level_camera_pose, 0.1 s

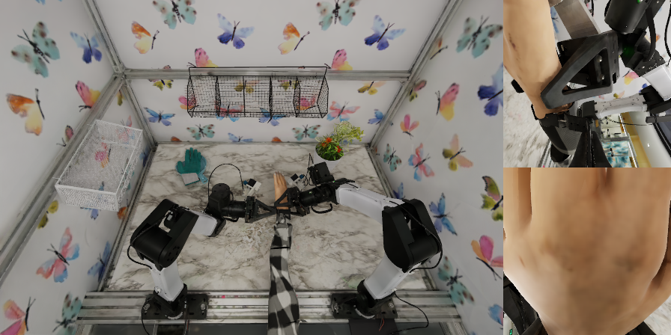R 119 754 422, -83 56 -2, 56 83 -2, 60. L 72 709 378, 100 4 -6, 3 -98 -17, 2. Camera 881, 1 78 63, 100 -1 0
R530689355417556498556583498060 L518677345600504494503402483002

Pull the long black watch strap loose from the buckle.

R529687356416554498554584500021 L517690347599515501514401503000
